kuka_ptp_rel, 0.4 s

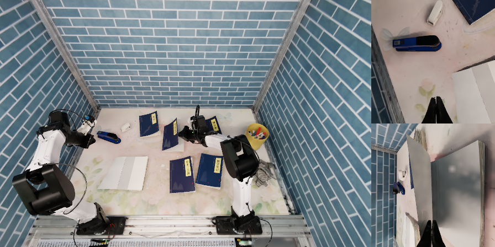R joints 22 115 71 5 -30 47, 449 -33 86, 42 72 -55, 3 -62 -78, 3. L joints 25 89 76 -55 20 40, 346 397 172, 46 -17 -87, -34 -94 0, 0. Camera -134 -58 887, 64 -1 -77, -1 -100 1

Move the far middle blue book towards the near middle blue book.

R: PTP_REL {A1 0.49, A2 -1.59, A3 -4.17, A4 3.70, A5 0.95, A6 2.21}
R: GRIP(0.0)
